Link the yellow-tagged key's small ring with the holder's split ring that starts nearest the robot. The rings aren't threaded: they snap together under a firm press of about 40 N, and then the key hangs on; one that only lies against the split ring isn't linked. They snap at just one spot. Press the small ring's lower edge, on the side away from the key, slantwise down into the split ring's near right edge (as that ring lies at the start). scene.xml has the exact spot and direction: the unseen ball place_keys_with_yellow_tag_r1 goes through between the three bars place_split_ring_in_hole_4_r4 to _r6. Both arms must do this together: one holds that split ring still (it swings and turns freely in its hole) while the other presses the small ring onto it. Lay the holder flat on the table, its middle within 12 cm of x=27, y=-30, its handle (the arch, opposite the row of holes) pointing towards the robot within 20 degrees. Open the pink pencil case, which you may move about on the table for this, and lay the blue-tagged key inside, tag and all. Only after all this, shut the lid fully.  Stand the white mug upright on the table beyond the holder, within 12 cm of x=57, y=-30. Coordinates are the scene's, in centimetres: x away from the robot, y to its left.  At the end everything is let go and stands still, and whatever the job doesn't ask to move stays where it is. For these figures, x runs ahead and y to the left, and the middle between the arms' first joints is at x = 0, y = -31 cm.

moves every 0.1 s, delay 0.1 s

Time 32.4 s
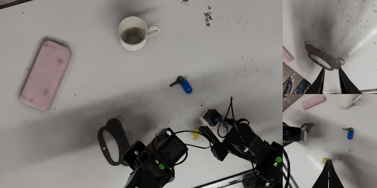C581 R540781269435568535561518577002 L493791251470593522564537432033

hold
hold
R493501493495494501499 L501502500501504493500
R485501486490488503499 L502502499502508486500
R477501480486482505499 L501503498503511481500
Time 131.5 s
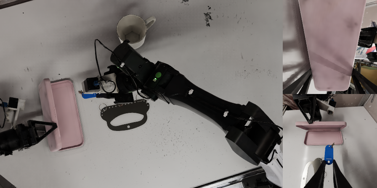C581 R468774292426566485480499598020 L435785269584544530543410512090

R499497500
R499497501
R500497501
hold
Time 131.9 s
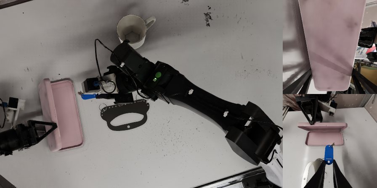C581 R467773292426565484479500598020 L435785269584544530543410512090

hold
hold
R491501503
R481503506
R472506507
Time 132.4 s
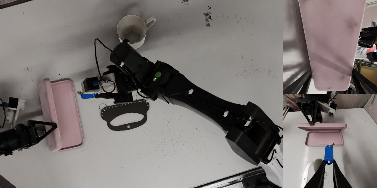C581 R466772293425564485479499598020 L435785269584544530543410512090

R471514506
R477522500498501496500
R480525496497501495500
R485527494498502495500
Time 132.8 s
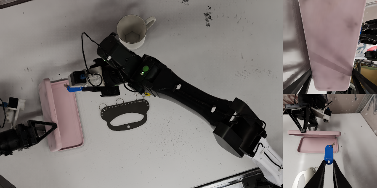C581 R457773297423562485478497598020 L435785269584544530543410512090

R487527495498503496500
R488528495499503496500
R486527496499503497500
R485524496500503499500
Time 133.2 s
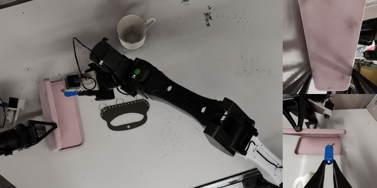C581 R453780295426565483478500597020 L435785269584544530543410512090

R486521495
R486519494
R487519493501503500500
R487522492501503499500
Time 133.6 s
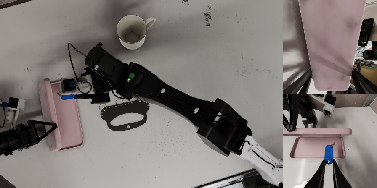C581 R450784293425564483478500597020 L435785269584544530543410512090

R488523491501503499500
R489524492501503498500
R490522493500503498500
R492521494500503498500
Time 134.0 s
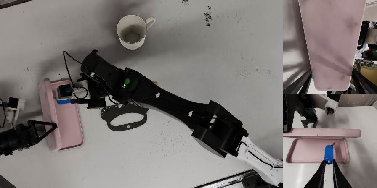C581 R447787290425564483477499597020 L435785269584544530543410512090

R495519496500503498500
R496521496500503497500
R497523495499503496500
R496525494499503496500
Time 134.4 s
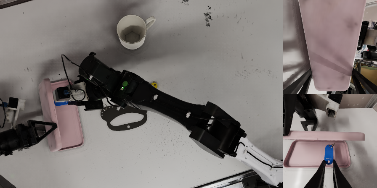C581 R445788289424563484477497597020 L435785269584544530543410512090

R496527493499503496500
R498526494499503495500
R500523495499503495500
R501520497499503495500
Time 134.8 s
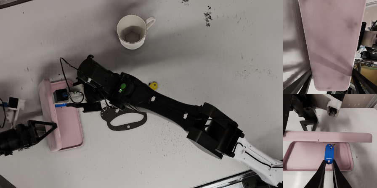C581 R444790288424563484477497597019 L435785269584544530543410512090

R501515498499503496500
R501513498499503497500
R501513498499503497500
R501512498499503497500
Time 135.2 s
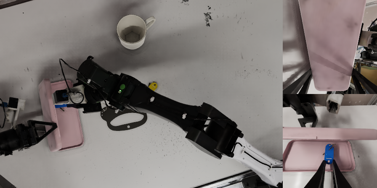C581 R444792288424564484478498598019 L435785269584544530543410512090

R501511498499502498500
R501508499
R501505500
hold
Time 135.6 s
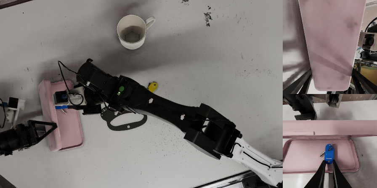C581 R444795287426565485480500598019 L435785269584544530543410512090

hold
R499498501
R500498500
hold
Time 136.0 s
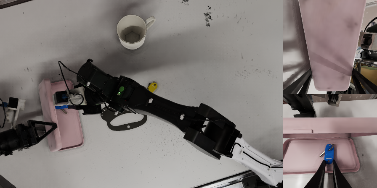C581 R444795287426565485480500598019 L435785269584544530543410512090

hold
R500497500
R499496501
R499497501
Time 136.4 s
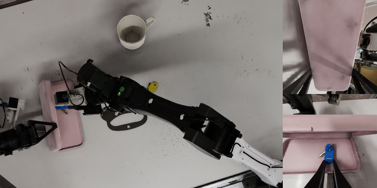C581 R444795287426565485480500598019 L435785269584544530543410512090

R499497501501499500514
R499497501501499500514
R499497500501499500508
R499497500
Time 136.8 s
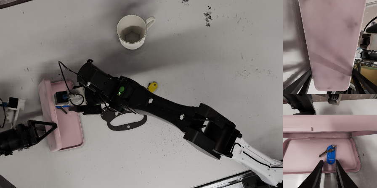C581 R444795287426565485480500598032 L435785269584544530543410512090

R500498500
R500499500
hold
hold
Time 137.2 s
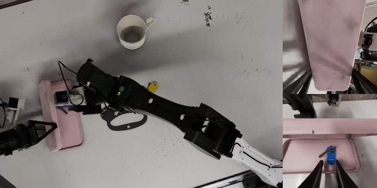C581 R444795287426565485480499598032 L435785269584544530543410512090

hold
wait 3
R508489501499501500500
R515477503
R527470503
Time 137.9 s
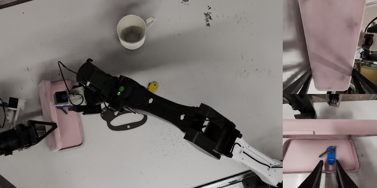C581 R445795287426566485480499598032 L435785269584544530543410511090

R535457502
R534456505
R534454506500500504500
R534455504500499505500
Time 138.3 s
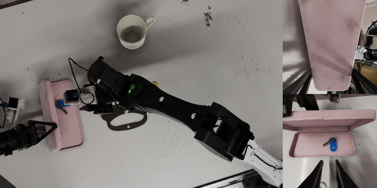C581 R455789289428568486482501598032 L435785269584544530543410511090

R539458500500498504500
R526463499500497504500
R528463498501497505500 L503502500499500506490
R532466497500497504500 L505503501498500511490
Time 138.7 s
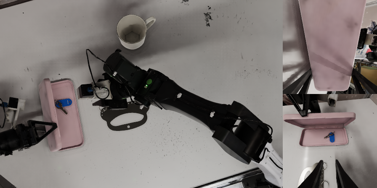C581 R465782290427567486482500598032 L435785269584545530543411512090

R543468495499498503500 L506503501498500516490
R531468498500498504500 L503503501498501514490
R527471498500505503500 L502506503498501519490
R524477496499511501500 L501509503497500523490
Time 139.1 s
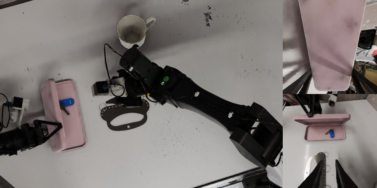C581 R474777291427567486482501598032 L437785269580553529552415514090

R528483495498518498500 L504510503495500529490
R526482500499523497500 L502509505495500532490
R523481504500527497500 L498511507496499533490
R522482505500528497500 L495514507495498533490
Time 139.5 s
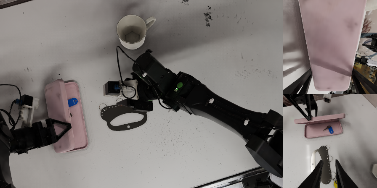C581 R483776290430571495497504600032 L442786269566571524570430516090

R524486505500529497500 L493516507495497533490
R525489505500530497500 L492515507496497534490
R527490505500530496500 L490513507497496534490
R527489506500530497500 L489513507497496534490
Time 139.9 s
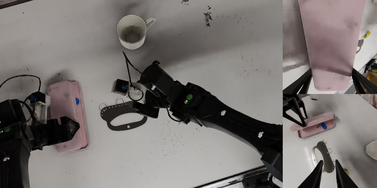C581 R490775290436576511521504598032 L445789269544588518587453518090

R528489506500531497500 L488513506496496534490
R531491505499531496500 L487514505496496534490
R530493503499529495500 L486514504497495530490
R529495503499526496500 L485513503498495525490
